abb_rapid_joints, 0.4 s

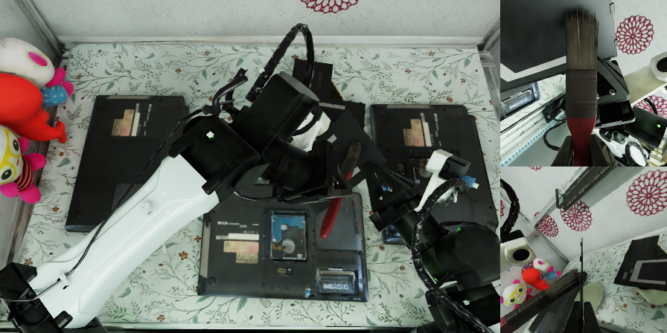R joints 16 40 16 23 -13 39, 279 -186 255, 88 48 0, 37 -69 -62, 2. L joints -49 109 111 -53 38 -55, 235 -119 291, -13 -78 -62, -7 -61 79, 13. Camera 54 23 821, 39 -2 -92, -5 -100 0
T_ROB_R: MoveAbsJ [15.8,40.2,16.0,23.4,-12.6,39.4], vmax, fine, tool0;
T_ROB_R: g_MoveTo 1.8;
T_ROB_L: MoveAbsJ [-48.9,108.9,110.8,-53.2,38.0,-55.1], vmax, fine, tool0;
T_ROB_L: g_MoveTo 12.5;

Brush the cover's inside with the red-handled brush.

T_ROB_R: MoveAbsJ [15.7,40.5,16.2,23.0,-12.5,38.9], vmax, fine, tool0;
T_ROB_R: g_MoveTo 0.0;
T_ROB_L: MoveAbsJ [-47.9,111.9,123.3,-63.5,37.1,-53.0], vmax, fine, tool0;
T_ROB_L: g_MoveTo 0.0;
